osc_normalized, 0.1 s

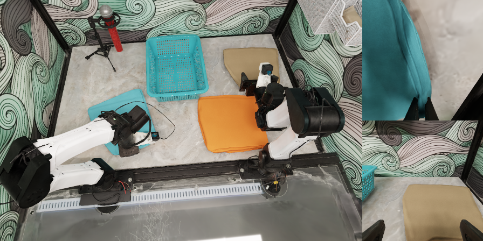R 364 -318 140, 99 -2 -11, -2 -100 1, 90. L 123 210 44, 10 6 -99, -98 -16 -11, 9. Camera -188 28 841, 46 -3 -89, -8 -100 -1

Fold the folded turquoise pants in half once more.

[0.000, 0.000, 0.000, 0.000, 0.000, 0.000, -1.00, 0.062, 0.017, 0.099, -0.025, 0.038, 0.019, 0.99]
